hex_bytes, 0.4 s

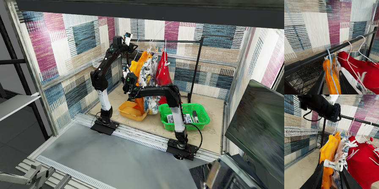R -86 566 1186, 8 -9 99, 97 -24 -10, 32. L -58 428 1424, 71 3 70, 69 11 -71, 31. Camera 969, 0 53 85, 100 0 0

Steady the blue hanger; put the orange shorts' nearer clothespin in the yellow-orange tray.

5F771980597B6D9696A8F88D9FF7E58677ED7EEA46
